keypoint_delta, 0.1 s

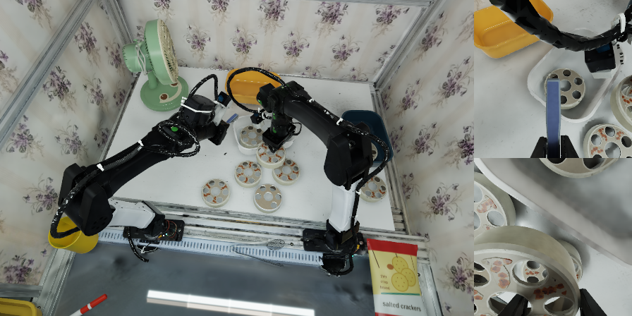R 142 774 481, 4 100 -5, 69 1 73, 41. L -39 688 509, 50 62 60, 77 0 -64, 10. Camera 894, 0 87 49, 100 0 0

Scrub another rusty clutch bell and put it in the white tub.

R546468514523501537462501483 L547506469512501479533501471
